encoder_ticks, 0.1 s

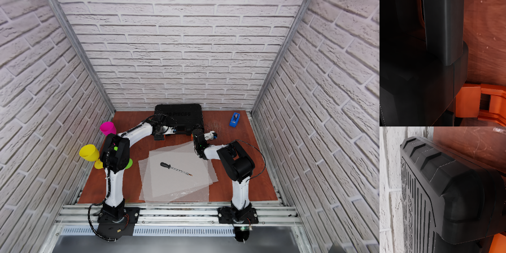R joints 30 112 57 32 26 98, 484 -112 98, 93 3 -37, -37 -6 -93, 77. L joints -22 122 94 -34 -11 70, 492 140 69, 50 0 -87, -87 -1 -50, 80. Camera -123 -50 891, 63 -1 -78, 0 -100 1
2393,3324,2693,2409,2344,3165,77,1798,3431,3122,1658,1919,2844,80

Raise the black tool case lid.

2394,3304,2702,2449,2357,3163,78,1813,3440,3155,1686,1932,2856,80
